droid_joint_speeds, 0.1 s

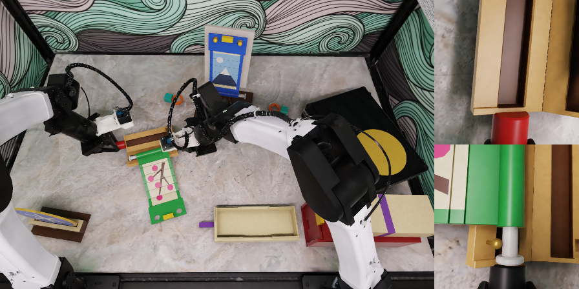R joints 39 129 91 -22 -25 -70, 369 79 34, 9 61 -79, 88 32 35, 24. L joints 6 113 73 -47 23 73, 365 273 36, 9 -39 -92, -93 -36 6, 24. Camera 11 -5 708, 47 -1 -88, 0 -100 1

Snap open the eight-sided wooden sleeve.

[0.08, -0.22, -0.74, 1.11, 0.23, -0.16, 1.00, 0.06, 0.60, 0.78, -0.86, 0.15, 0.08, 1.00]
